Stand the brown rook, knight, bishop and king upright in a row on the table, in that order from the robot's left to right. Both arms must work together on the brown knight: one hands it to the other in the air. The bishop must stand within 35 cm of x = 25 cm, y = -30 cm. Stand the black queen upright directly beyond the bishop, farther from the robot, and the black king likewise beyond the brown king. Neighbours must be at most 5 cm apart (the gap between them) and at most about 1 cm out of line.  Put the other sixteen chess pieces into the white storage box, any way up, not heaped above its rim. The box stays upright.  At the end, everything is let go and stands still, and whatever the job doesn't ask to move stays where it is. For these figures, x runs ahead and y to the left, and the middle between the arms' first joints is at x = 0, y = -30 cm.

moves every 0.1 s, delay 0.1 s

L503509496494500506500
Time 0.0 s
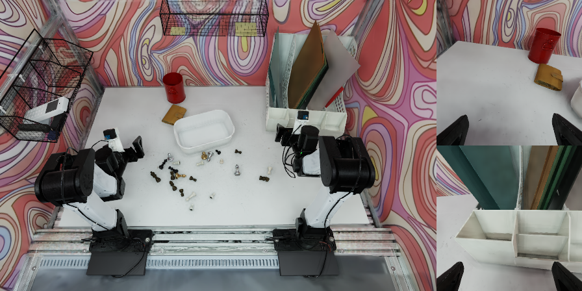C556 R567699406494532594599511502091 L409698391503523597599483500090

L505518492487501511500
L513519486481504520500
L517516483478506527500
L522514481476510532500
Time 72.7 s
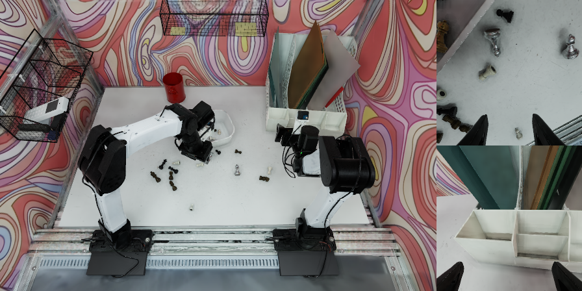C556 R567699406494532594599511502091 L479700359515599495591484461049

L471511408482475518500
L473515415484477517500
L478524439489484513500
L483532460493489509500
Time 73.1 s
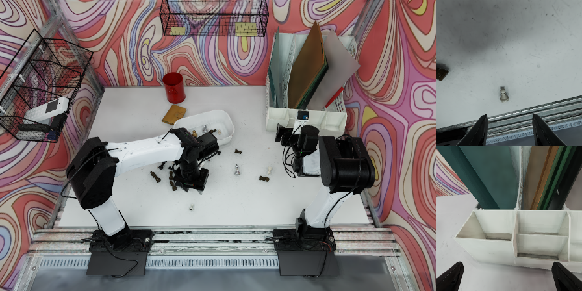C556 R567699406494532594599511502091 L473706332500598480598495480049

L488533481497493505500
L492532491499497503500
L493527495499498502500
L492524495499500503500
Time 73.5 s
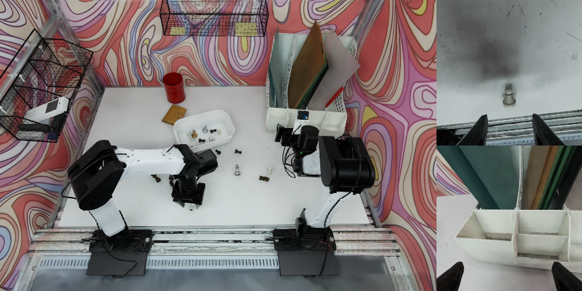C556 R567699406494532594599511502091 L471717328499597478599498485049

L495515498498500503500
L498509501498500504500
L497504500498500504500
L497499499499500503500
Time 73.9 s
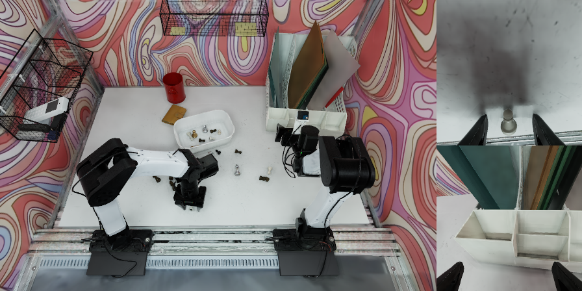C556 R567699406494532594599511502091 L472721329498597477599499486049

L495498498
L494498498499500503500
L494498498499501503500
L494498498
L494498497
L494498497
L494499497
L495499498
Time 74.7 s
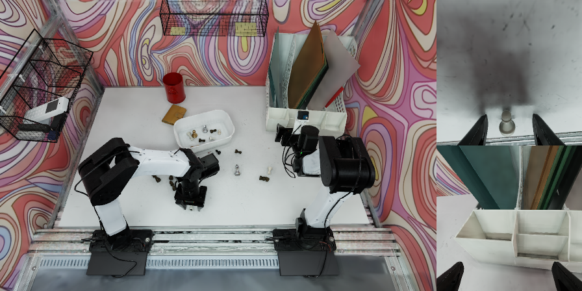C556 R567699406494532594599511502091 L471721329497597476599500486049

L497499499
hold
hold
hold
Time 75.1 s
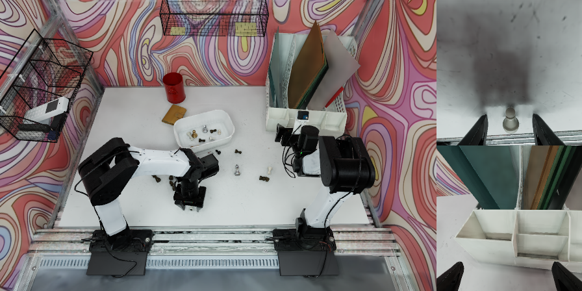C556 R567699406494532594599511502091 L471721328496597475599501486049

hold
L500500501501500500460
L500500501501500500460
L498500500500500500478
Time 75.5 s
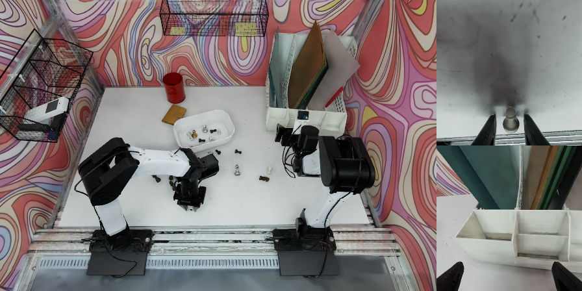C556 R567699406494532594599511502091 L471721328496597475599501485015

L497499499499500501494
L497485498499502501494
L496471498499505500495
L504461516501515493504
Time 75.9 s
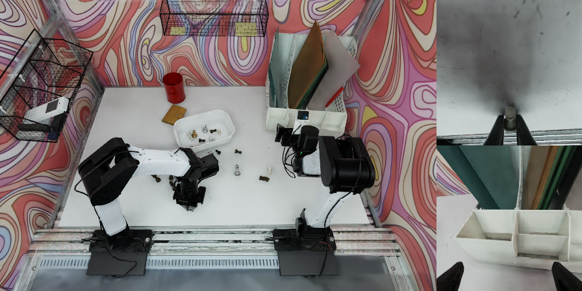C556 R567699406494532594599511502091 L470719328494596474599502484015

L510456532503524485490
L518457556506535478490
L521461569508543473504
L524466576511549472500
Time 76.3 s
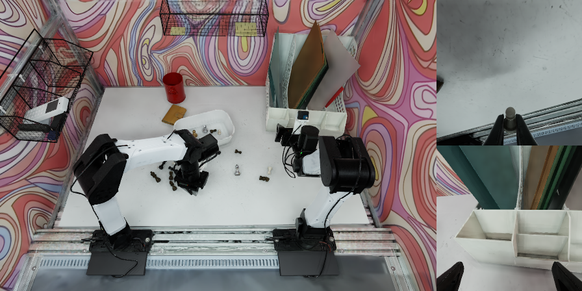C556 R567699406494532594599511502091 L476705345507598482591486460015

L526474576513552473500
L528479574515553474500
L531479575518553473500
L533481579522553473500
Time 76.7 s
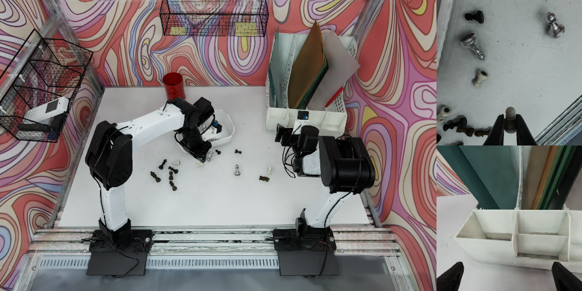C556 R567699406494532594599511502091 L483697373525596490558477422015

L534484581525552473500
L535497580527548475500
L535509578528543476500
L528535556522532482500
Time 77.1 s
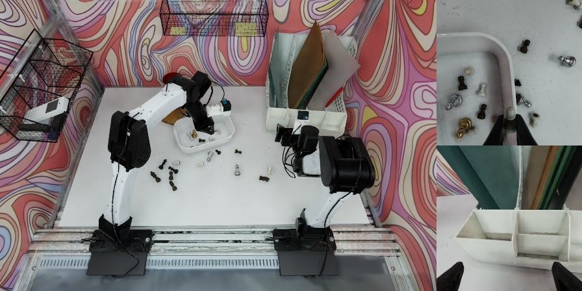C556 R567699406494532594599511502091 L491695401543590498515491402015

L523554539516521486500
L515554516508512490500
L512547506503507493500
L512526504502504493500
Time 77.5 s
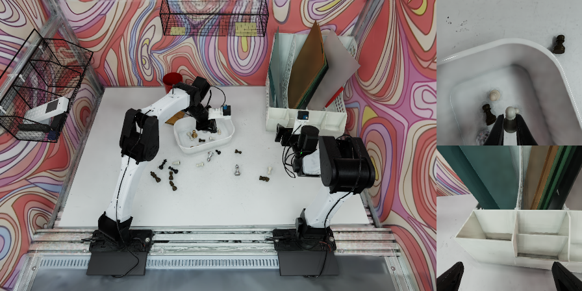C556 R567699406494532594599511502091 L492713408547588498500498400015

L512509505503503492500
L512501505503502492500
L511500503502502493500
L510499502501502494500
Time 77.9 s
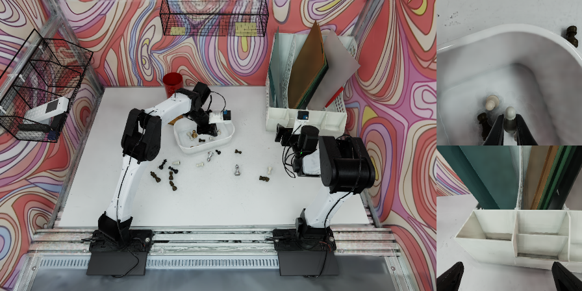C556 R567699406494532594599511502091 L493716409548588499499499400015

L509499501501502494500
L507500500500502495500
L505501500500501496500
L503501500
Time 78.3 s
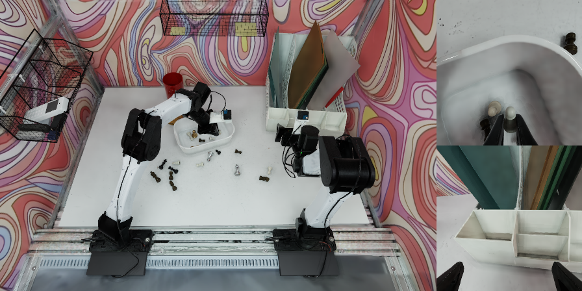C556 R567699406494532594599511502091 L495715409552585499498500400015

L501502500
L500501499
hold
hold
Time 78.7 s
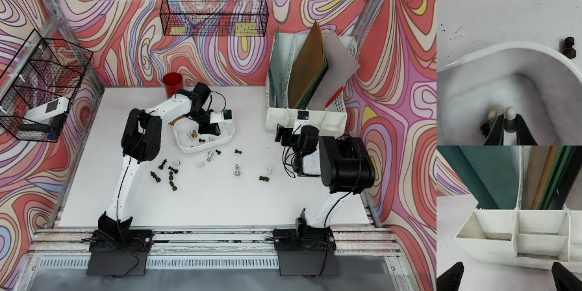C556 R567699406494532594599511502091 L496716409553585499497500400015

hold
hold
hold
L498500499499500501515
L498501497498500502515
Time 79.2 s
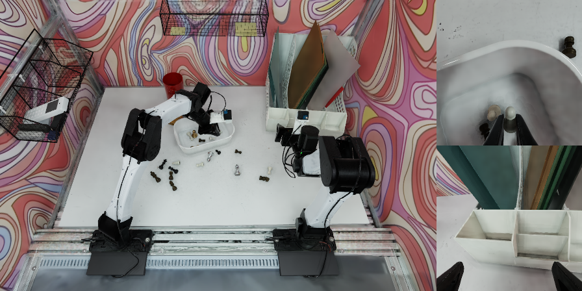C556 R567699406494532594599511502091 L495716409553585499497500400018

L497489495497500502511
L495476493496500503500
L493458494497499505500
L490445493497498507500
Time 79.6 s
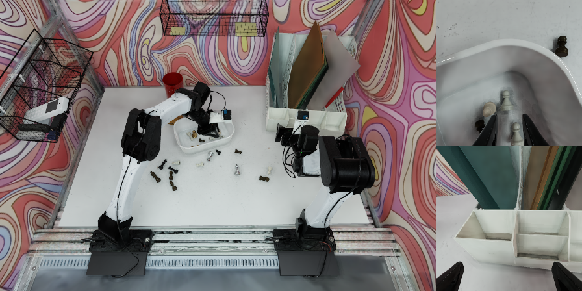C556 R567699406494532594599511502091 L495712408552586496497497400028

L479443476497496520500
L467447457495493532500
L459450437495491543500
L456442427498491549500
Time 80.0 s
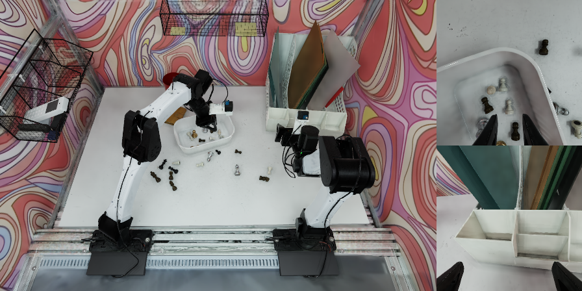C556 R567699406494532594599511502091 L491699401533594494502493400028

L460449432503491547500
L461463438508490542500
L465478461508491531500
L470486483507492520500
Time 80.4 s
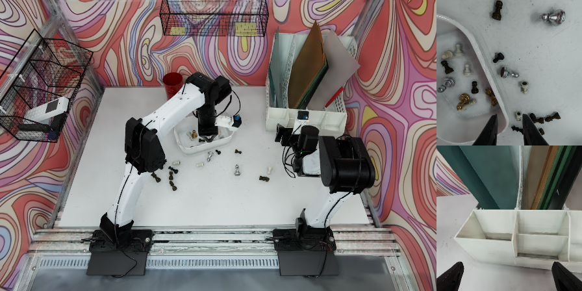C556 R567699406494532594599511502091 L486689379495600497505497400028

L479488500506494511500
L481487504505495507500
L485486502504497505500
L488486500504498504500
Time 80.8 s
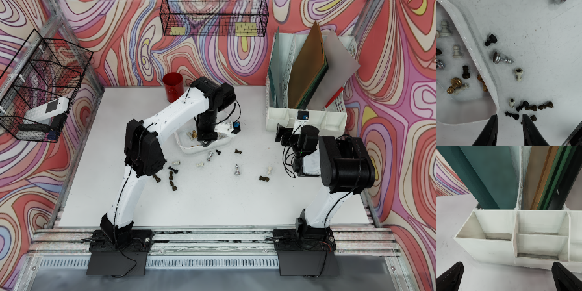C556 R567699406494532594599511502091 L483689380488599500509501400028

L490487499503499503500
L491488497
L493492496
L494497495
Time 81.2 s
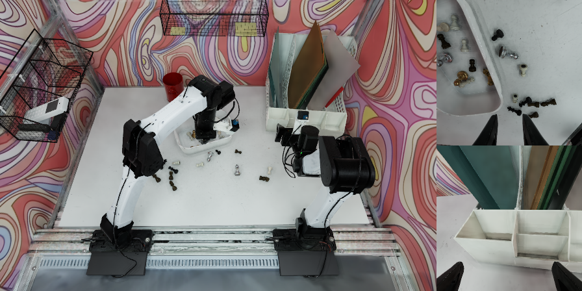C556 R567699406494532594599511502091 L482686381488599505510506401028

L496501495497500502500
L496503495496500502500
L496503495496500502500
L496503494496500502500
L497502494497500502500
L497502494497500502500
L497502494497500502500
L496502494497500502500
L496502494497500502500
L497502494497500502500
L496502495497500502500
L496502495497500502500
L496502495497500502500
L496502494497500502500
L496502495497500502500
L497502495497500502500
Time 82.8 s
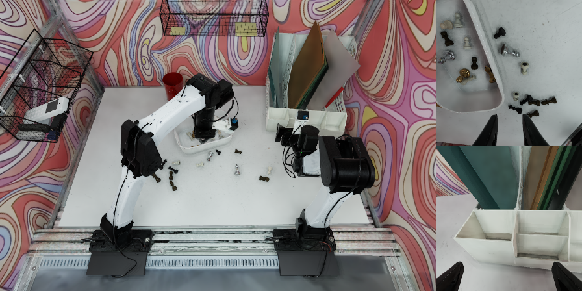C556 R567699406494532594599511502091 L481685381487599504511506401028

L497501495498500502500
L497501496498500502500
L498514494498500503500
L498528492498499505500
L497553485497500508500
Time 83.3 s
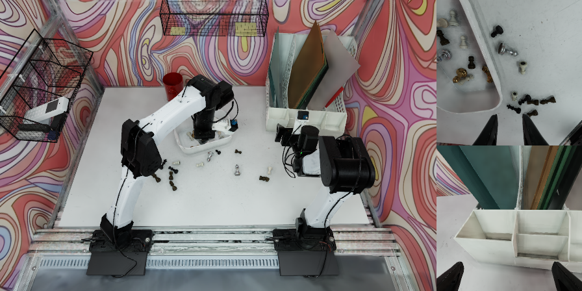C556 R567699406494532594599511502091 L479690378482598499511501401028

L502566487500501507500
L511559497505502501500
L521548514511502494500
L527531528516501489500
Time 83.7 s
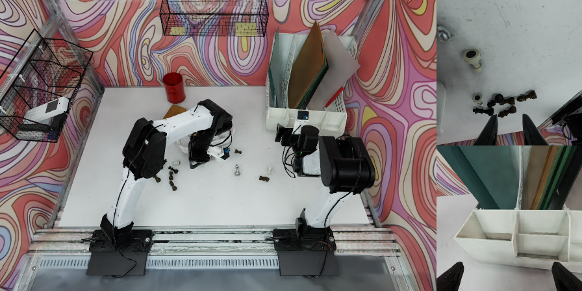C556 R567699406494532594599511502091 L471706364464591482512485402028

L528523532516500488500
L528517532516500488500
L527515531515501488500
L526515530515501489500
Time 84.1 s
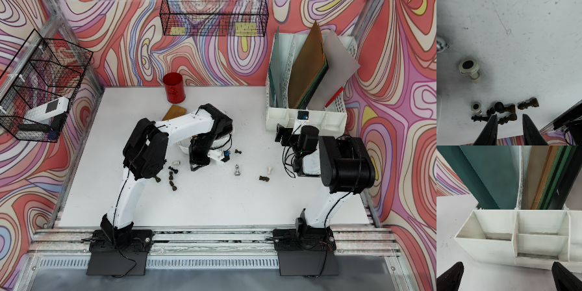C556 R567699406494532594599511502091 L471708365465592483512487402028

L525515529514501489500
L524514527513501490500
L522512524512501490500
L521510521511501491500
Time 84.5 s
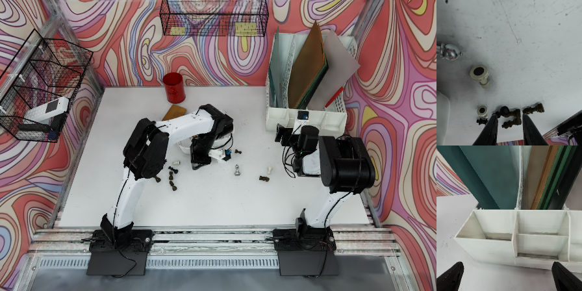C556 R567699406494532594599511502091 L473710367467594488511491401028

L519507518509500492500
L516504515508500493500
L513503513506500494500
L510502510504500495500
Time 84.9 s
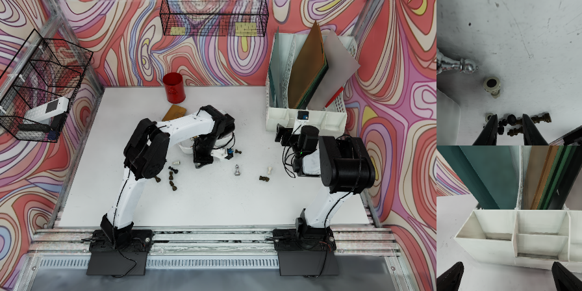C556 R567699406494532594599511502091 L476712370471595493510496401028

L507500507503500497500
L504499504
L502499502
L501499501
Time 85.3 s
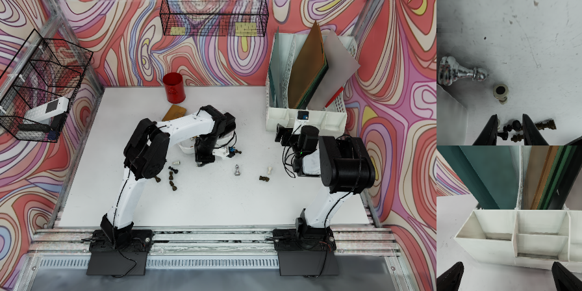C556 R567699406494532594599511502091 L477712372473596495510498401028

hold
hold
hold
hold
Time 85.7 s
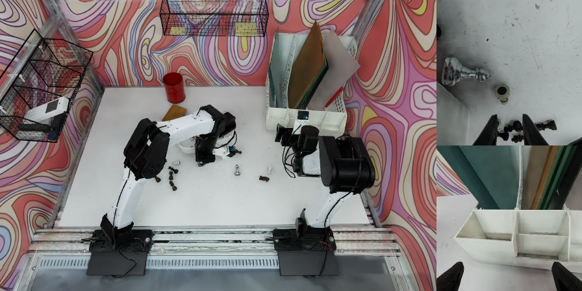C556 R567699406494532594599511502091 L478712372474596496510498401028

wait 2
L503508503501498498500
L506516508503497497500
L505523507502497497500
L501529504501497499500
L497524500
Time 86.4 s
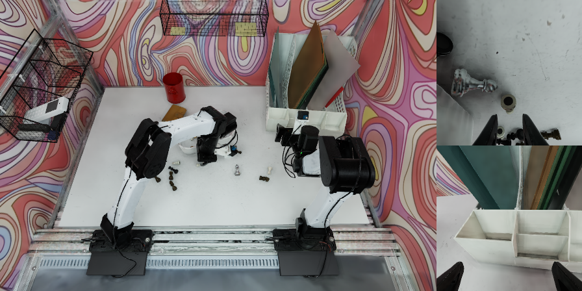C556 R567699406494532594599511502091 L479717374476597498512501401028

L496517498499498500500
L497509499
L498505499
L498504498
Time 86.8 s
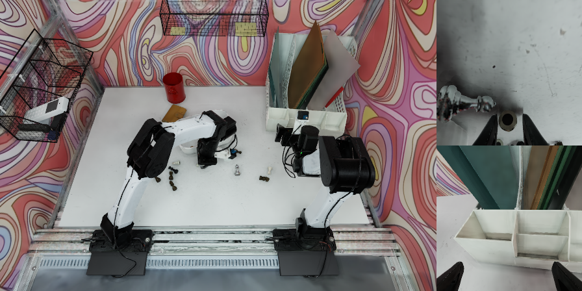C556 R567699406494532594599511502091 L479720374476597498512501401028

L497504498
L496504498
L496504498
L497503498
L498502499
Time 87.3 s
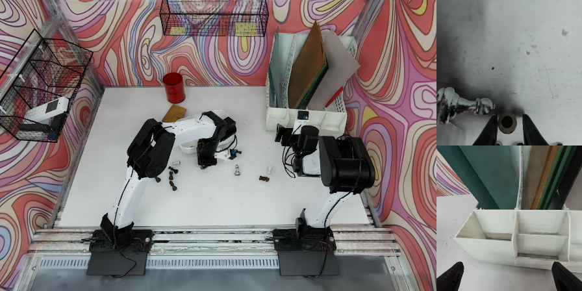C556 R567699406494532594599511502091 L479721373475597497513500401028

hold
hold
hold
hold
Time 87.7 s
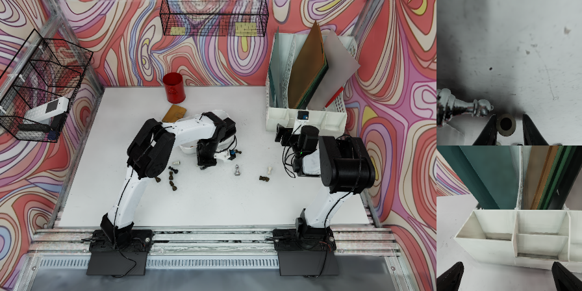C556 R567699406494532594599511502091 L479721373475597497513500401028

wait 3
L500499499500500500482
L501499499500500500482
L501499499500500500490
L501499499500500500494
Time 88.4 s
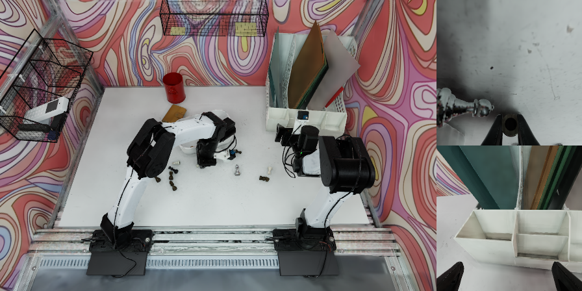C556 R567699406494532594599511502091 L479721373475597497513500401017

L501499499500501500494
L501499499500501500494
L499499499499500501504
L498498498
L495485496498500502500
L493472493497500504500
L492445497500495504500
L492422502504491504500
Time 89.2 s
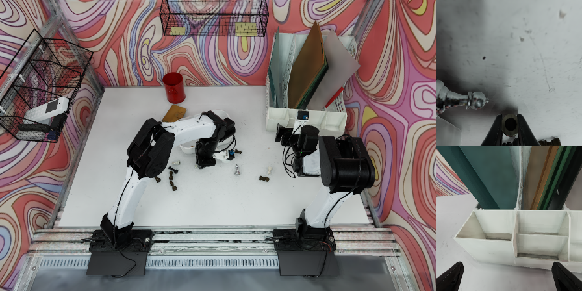C556 R567699406494532594599511502091 L477717372472596494514498401017

L490409515515478502500
L486405523523467502500
L480421535533454500500
L477438544539445499500
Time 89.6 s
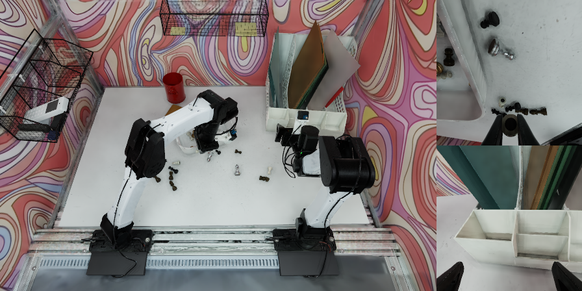C556 R567699406494532594599511502091 L480693380477597506539515409017

L474459546540440496500
L477469550543439491500
L480477554546440485500
L483478557550440481500
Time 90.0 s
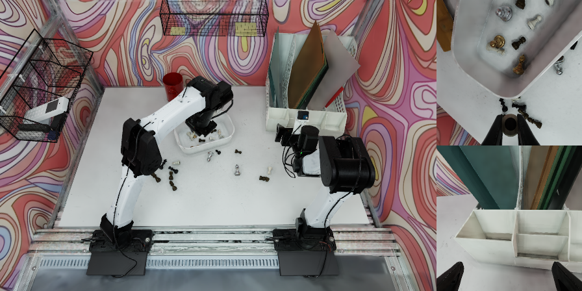C556 R567699406494532594599511502091 L473687392471593523581536454017

L485481561552442476500
L488484564555443472500
L488500561552449471500
L489513558550454471500
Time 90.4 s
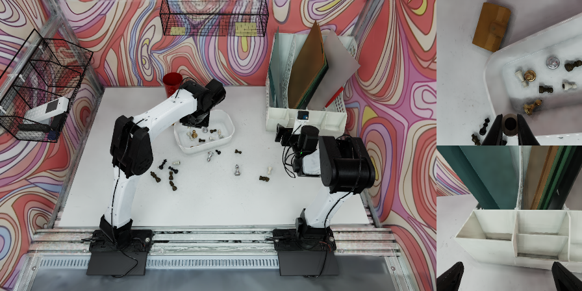C556 R567699406494532594599511502091 L467691405469585543595526517017

L493530545539468478500
L497540534529479485500
L500531524520489492500
L500525517513494497500
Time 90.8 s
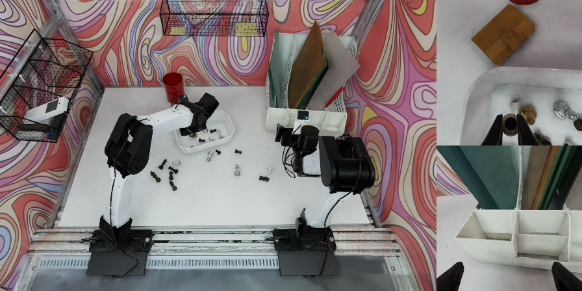C556 R567699406494532594599511502091 L464707410470579553590505544017

L500513515510496500500
L498505512508497501500
L498498511507497501500
L497496510506497502500
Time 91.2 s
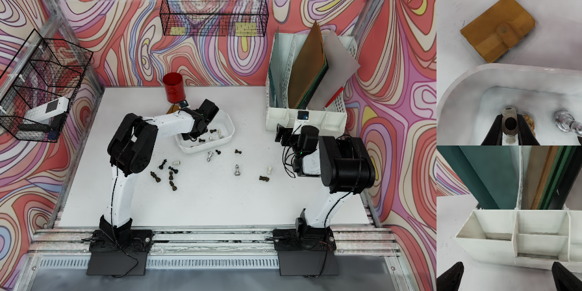C556 R567699406494532594599511502091 L465712412471578555589502545017

L496496508506497502500
L496497508505498503500
L497497507504498502500
L497499505503499502500
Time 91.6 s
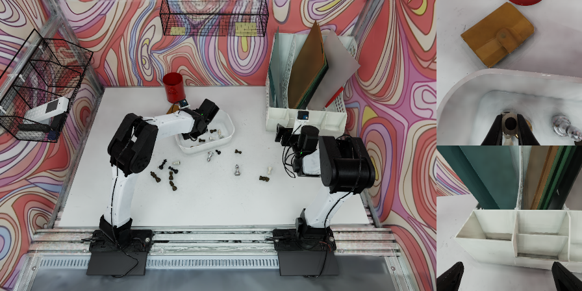C556 R567699406494532594599511502091 L465711413469576557589501547017

L498500503
L499499502
hold
hold
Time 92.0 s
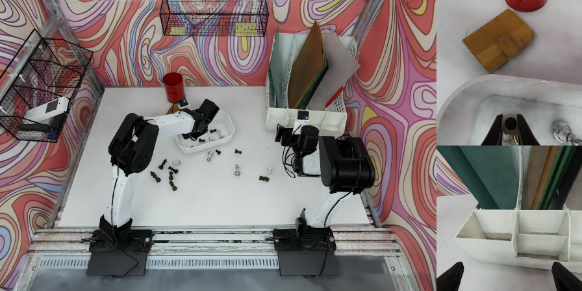C556 R567699406494532594599511502091 L464711414468574559588501547017

hold
hold
L499501498498500501515
L498502496498500501515
L499490494496502502510
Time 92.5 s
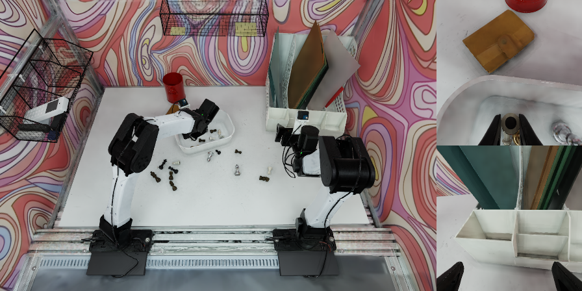C556 R567699406494532594599511502091 L464711414468574559588501547031

L499479492494503502500
L510460476489513501500
L522442463486522499500
L536432445484533495500
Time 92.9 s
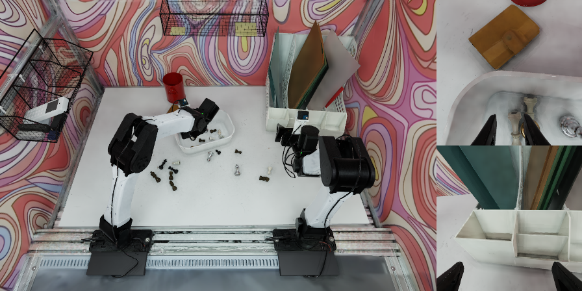C556 R567699406494532594599511502091 L463707410467578553591510541031

L547429435485541493500
L555445428487547491500
L554465424488549492500
L544504434491542493500
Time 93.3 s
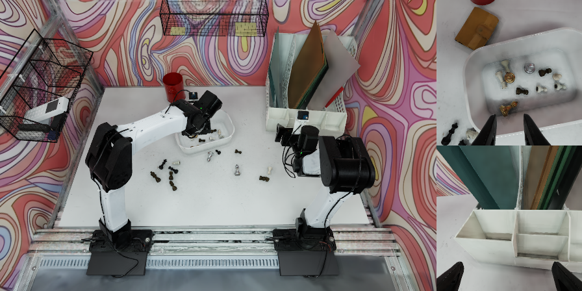C556 R567699406494532594599511502091 L477688391495584553600505501031

L539529447494535493500
L528551468497524493500
L524558486500515492500
L520545499501509492500
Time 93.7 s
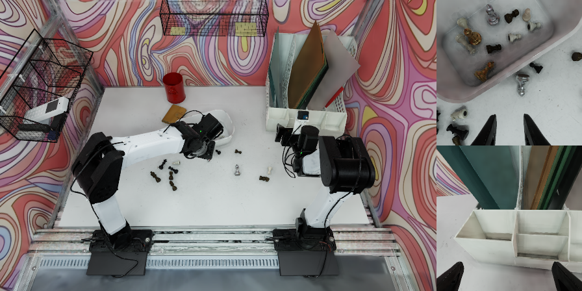C556 R567699406494532594599511502091 L481705376507589544597505475031

L518536504501506494500
L517516505501504494500
L516502504501503494500
L514495502501503494500
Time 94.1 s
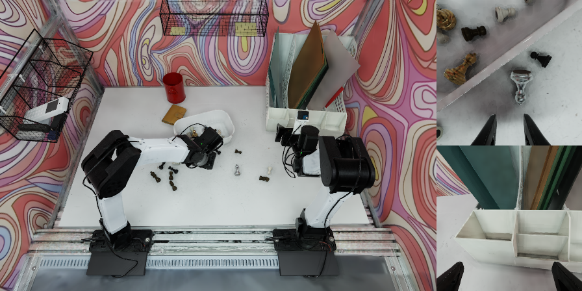C556 R567699406494532594599511502091 L482715376508589544596505472031

L512495500500503495500
L511495500500503495500
L510496499500503495500
L509496499500502496500
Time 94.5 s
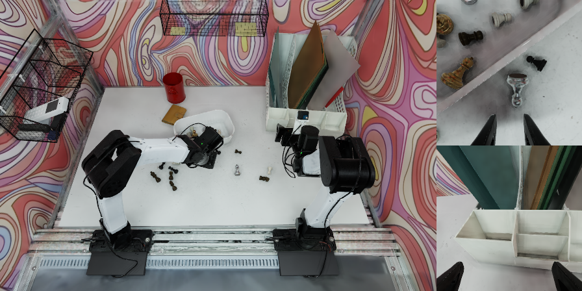C556 R567699406494532594599511502091 L483715377511589544596503471031

L506496499500501497500
L503497499
L502497500
L502497500
